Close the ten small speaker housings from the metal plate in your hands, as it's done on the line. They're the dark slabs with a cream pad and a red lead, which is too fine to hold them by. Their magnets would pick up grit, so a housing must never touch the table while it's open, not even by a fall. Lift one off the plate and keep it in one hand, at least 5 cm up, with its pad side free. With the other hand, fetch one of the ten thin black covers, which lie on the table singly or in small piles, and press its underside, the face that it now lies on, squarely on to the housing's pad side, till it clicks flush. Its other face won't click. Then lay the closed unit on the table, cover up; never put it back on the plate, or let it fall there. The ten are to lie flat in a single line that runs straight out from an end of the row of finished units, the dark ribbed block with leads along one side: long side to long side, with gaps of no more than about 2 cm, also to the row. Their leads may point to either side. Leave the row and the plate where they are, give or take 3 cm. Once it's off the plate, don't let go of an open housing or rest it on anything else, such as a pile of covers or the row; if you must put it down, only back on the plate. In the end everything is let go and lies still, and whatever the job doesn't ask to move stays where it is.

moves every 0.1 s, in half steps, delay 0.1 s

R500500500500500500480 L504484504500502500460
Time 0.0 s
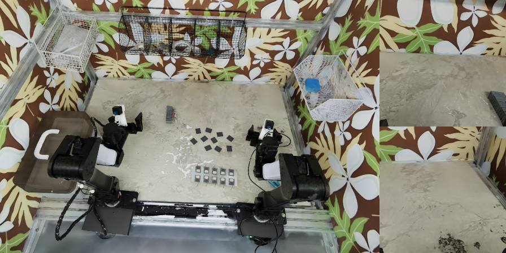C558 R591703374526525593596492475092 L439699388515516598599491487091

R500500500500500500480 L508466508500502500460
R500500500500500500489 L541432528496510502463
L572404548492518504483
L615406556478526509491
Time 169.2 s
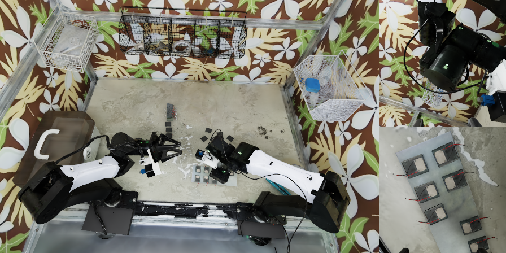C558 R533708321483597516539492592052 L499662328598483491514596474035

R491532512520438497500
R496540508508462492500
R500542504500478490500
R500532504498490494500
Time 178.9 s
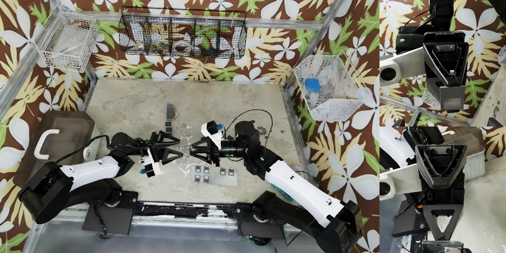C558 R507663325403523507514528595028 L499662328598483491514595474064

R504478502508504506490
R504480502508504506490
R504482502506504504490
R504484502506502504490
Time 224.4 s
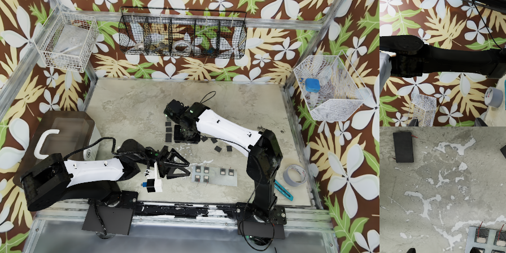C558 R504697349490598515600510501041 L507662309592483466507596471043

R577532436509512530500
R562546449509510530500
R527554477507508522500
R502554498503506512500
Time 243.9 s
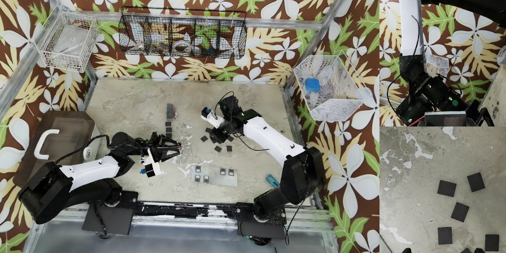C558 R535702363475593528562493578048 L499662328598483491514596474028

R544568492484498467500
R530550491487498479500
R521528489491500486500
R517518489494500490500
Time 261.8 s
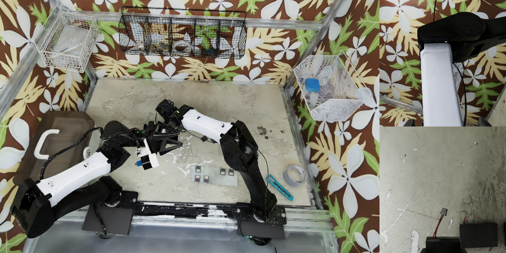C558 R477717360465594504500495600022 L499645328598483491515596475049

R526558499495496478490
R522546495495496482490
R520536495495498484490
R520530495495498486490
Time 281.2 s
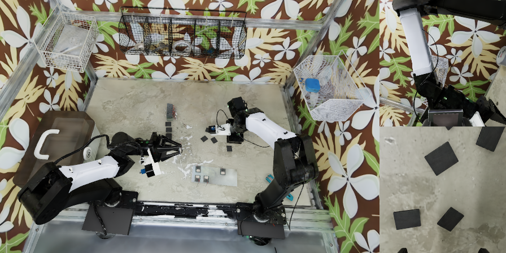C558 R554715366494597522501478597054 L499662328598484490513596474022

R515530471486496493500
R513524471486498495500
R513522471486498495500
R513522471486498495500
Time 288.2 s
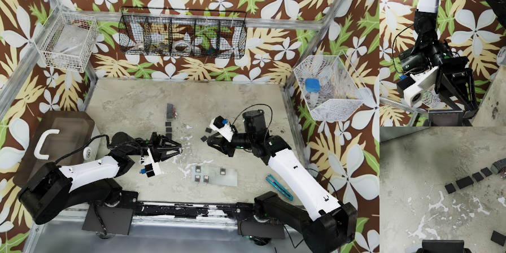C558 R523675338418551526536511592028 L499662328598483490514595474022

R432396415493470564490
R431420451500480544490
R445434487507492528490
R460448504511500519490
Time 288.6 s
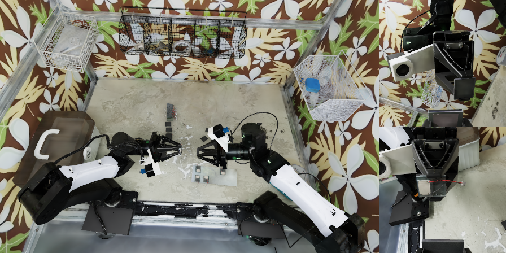C558 R512666323404528507516529594028 L499662328598483490514595474022

R483454513515506515490
R495450512517508515490
R500452510519508513490
R502458508517506511490
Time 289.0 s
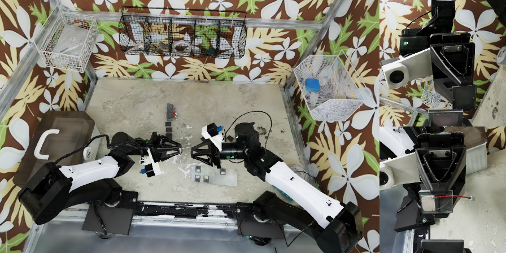C558 R508666324403526506514531594028 L499662328598483490514595474022

R504460506517506511490
R504460506517506511490
R504464506514506509490
R502474504510504505490
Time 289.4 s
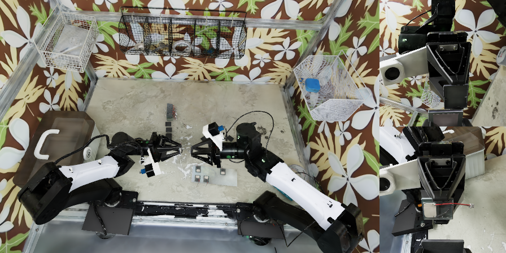C558 R508663324403523508515528595028 L499662328598483490514595474022

R500488504
R500494502
R500494500
R500494500
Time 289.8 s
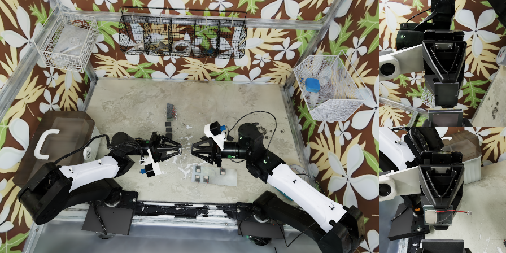C558 R508661325403521510516526595028 L499662328598483490514595474022

R500494500
R500494500
R500494500
R500496500
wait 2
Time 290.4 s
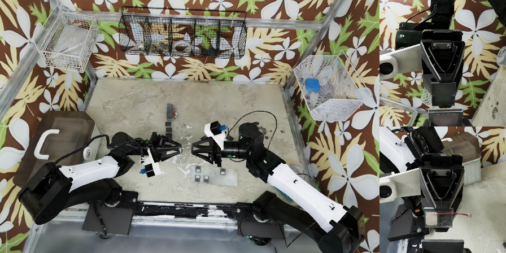C558 R508661325403520511516525596028 L499662328598483490514595474022

hold
R494502498
R486500497
R482502497
R480502501
R480502505
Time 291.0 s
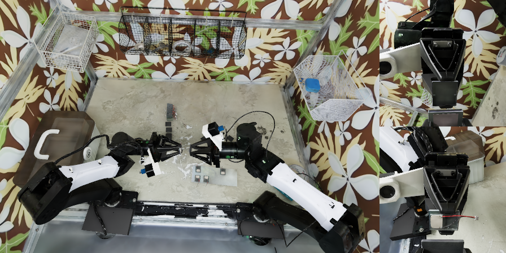C558 R506661324403521509514525596028 L499662328598483490514595474022

R480498507
R482494507
R484494509
R486494509
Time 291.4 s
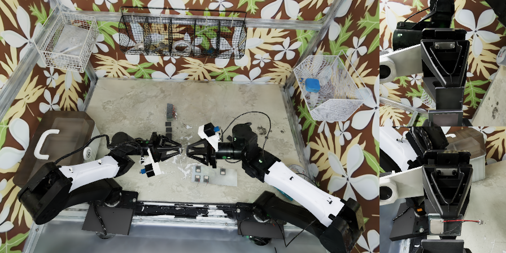C558 R504662324403522509514526596028 L499662328598483490514595474022

R488494509
R490494506
R490492506
R492494504
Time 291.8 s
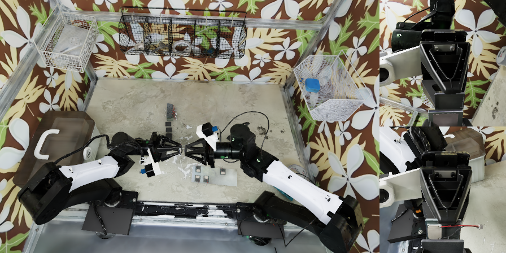C558 R503662324403522509515526596028 L499662328598483490514595474022

R494494504
R496494504
R496494504
R496494504
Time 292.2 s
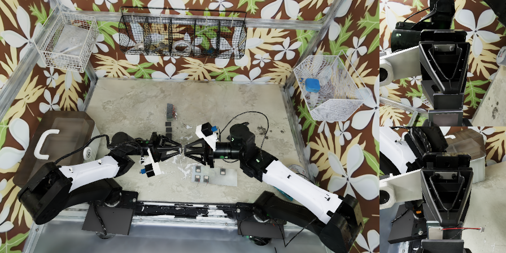C558 R502662324403522509515525596028 L499662328598483490514595474022

R496496502
R498496502
hold
hold
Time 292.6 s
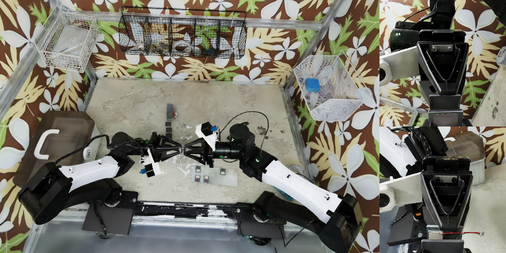C558 R502661324403521510515525596028 L499662328598483490514595474022

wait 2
R498502500
hold
R496502500
R494502500
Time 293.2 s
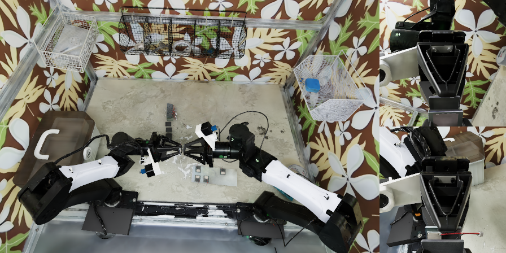C558 R501661325403521510515525596028 L499662328598483490514595474022

R492502500
R492502500
R492502500
R490502500
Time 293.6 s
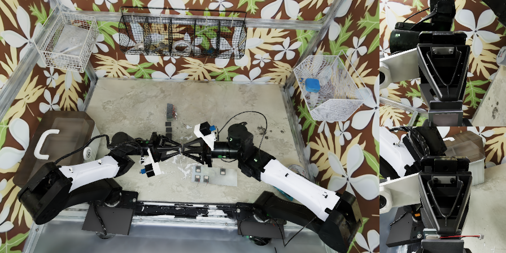C558 R500662325403521510515525596028 L499662328598483490514595474022

R486506501
R480508499
R476508497
R472510497 L502500496
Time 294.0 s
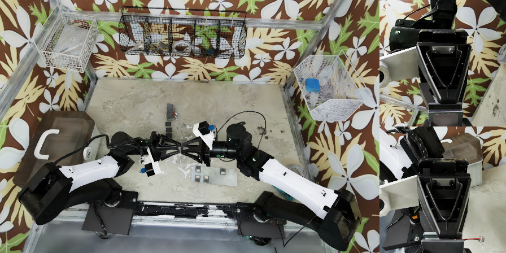C558 R499662326403520512517524596028 L499662329598483492514596474022

R474510495 L502500494
R470508494 L504502492
R474506491498494500490 L505504490
R475508489498492500490 L507506488
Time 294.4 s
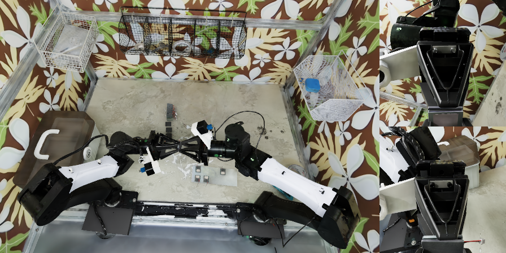C558 R498661327403520514518524595028 L498662330598483494515596475022

R489506485498492500490 L507506488
R501504484498492500490 L507506488
R499506484498492500490 L509506488
R497512486496492498490 L509506488
R497512486496492498490 L507506488
R497512486496492498490 L507506488
R497512486496492498490 L507506488
R497512486496492498490 L507506488
R497512486496492498490 L507506488
R497512486496492498490 L507506488
R497512486496492498490 L507506488
R497512486496492498490 L507506488
R497512486496492498490 L507506488
R497512486496492498490 L507506488
R497512486496492498490 L507506488
R489514487496492498490 L507506488
R483514487496492498490 L507506488
R475516489496492498490 L507506488
R469514490496492500490 L507506488
R463512488498494500490 L507506488
R459512488498494500490 L509506486498506502490
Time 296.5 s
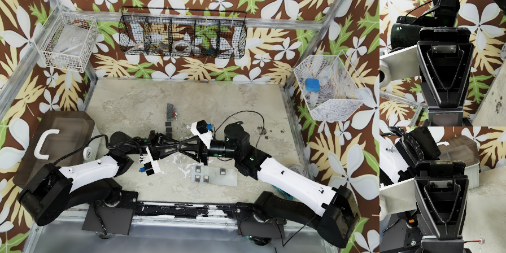C558 R498661327403520514518524595028 L498662330598483494515596475022

R461510486498492500490 L511504485498506502490
R463510486498492500490 L513504485498506502490
R487506483498492500490 L513504485498508502490
R507504482498492500490 L515504485498508502490
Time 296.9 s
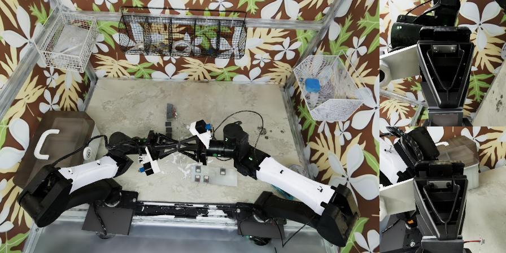C558 R497661327403520514519523595028 L497662330598482495516596475022

R507504480496490500490 L515504485498508502490
R503512484496492498490 L513504483498508502490
R499512484496492500490 L511506485498508502490
R497512486496492500490 L509506488500508504490
R497512486496492500490 L509506488500508504490
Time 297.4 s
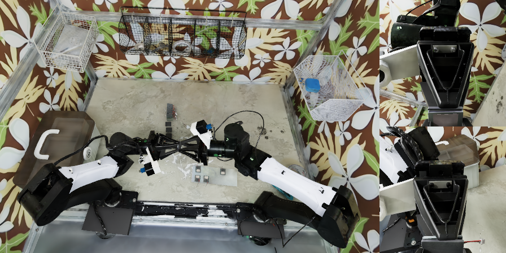C558 R498661327403520514519524595028 L498662330598482495516595475022

R497512486496492500490 L509506488500508504490
R497512486496492500490 L509506488500508504490
R497512486498492500490 L509506488500508504490
R497512486496492500490 L509506488500508504490
R497512486496492500490 L509506488500508504490
R497512486498492500490 L509506488498508504490
R497512486498492500490 L509506488500508504490
R497512486496492500490 L509506488498508504490
R497512486496492500490 L509506488500508504522
R497512486496492500490 L509506488500508504522
R497512486498492500490 L507506490498506504516
R500514490 L504506498
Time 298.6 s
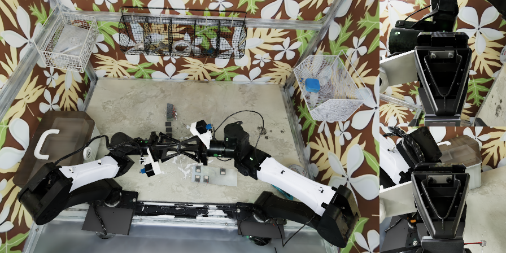C558 R497661326403520512517524596028 L499662328598482492515596475043

R502514492 L502504500
R502512496
R520504497
R536498496
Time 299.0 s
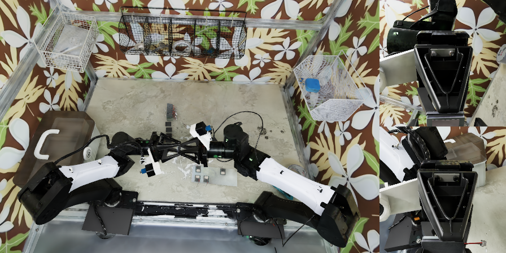C558 R497662325402520509514525596028 L499663328598484492513596474043

R566492495
R586486496
R586486504488506493490 L505498486502506498500
R575492510471506485490 L513498471502512498500
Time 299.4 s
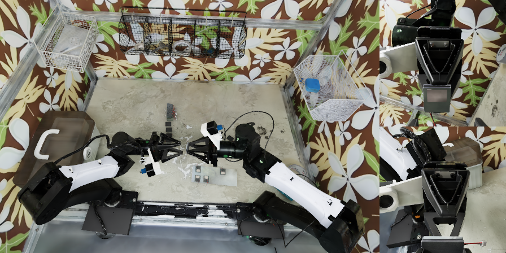C558 R507659325402517512516524596028 L499663328598484491513596474043

R530500539445514473490 L527498433502526498500
R493498564426520464490 L537496404502538498500
R460518578414528456490 L538494376502546498500
R448552587405538445490 L536494370502548498500
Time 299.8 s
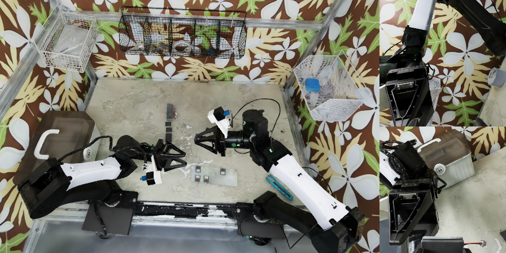C558 R510654334405529513525542587028 L505663315595484473508596471043

R444588579407546435490 L522496385502540498500
R446592573416552430490 L517500405500532498500
R443616563426556422490 L509500439500518498500
R447638555434558415490 L506500462498510498500
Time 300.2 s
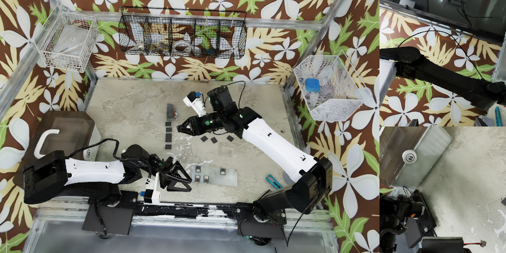C558 R495665348420560507553564556028 L509663294584485448500596471043

R454662536445560409490 L503494488
R463672524457558404490 L504494500
R478678507471554403490 L504494508
R490678498483550407490 L504494508
